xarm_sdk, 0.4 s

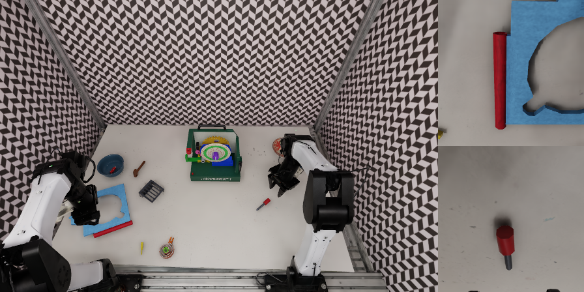R 314 -275 88, -16 19 -97, -82 -58 2, 40. L 193 369 151, -3 6 -100, 90 43 0, 67. Camera -109 -52 870, 64 0 -77, 0 -100 0
right.set_servo_cartesian([313.6, -275.2, 88.4, 178.8, 14.6, -55.0])
right.set_gripper_position(358)
left.set_servo_cartesian([193.3, 369.1, 151.1, -179.8, -3.9, 115.6])
left.set_gripper_position(602)

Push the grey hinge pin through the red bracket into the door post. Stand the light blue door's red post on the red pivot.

right.set_servo_cartesian([314.6, -259.7, 48.0, 182.4, 8.9, -53.3])
right.set_gripper_position(368)
left.set_servo_cartesian([206.1, 375.1, 100.7, -182.5, -3.5, 115.2])
left.set_gripper_position(610)
